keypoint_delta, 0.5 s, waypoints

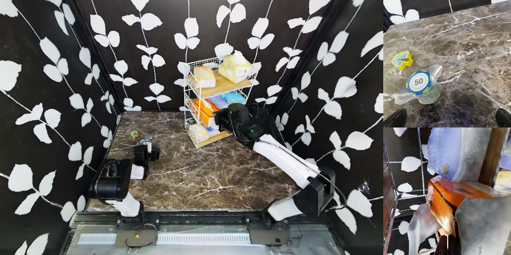R 122 542 538, -40 36 84, 18 93 -32, 4. L -249 809 506, -8 48 87, 98 18 -1, 95. Camera 870, 1 77 64, 100 -1 0

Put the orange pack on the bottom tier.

R496473497481491494516482517 L500500500
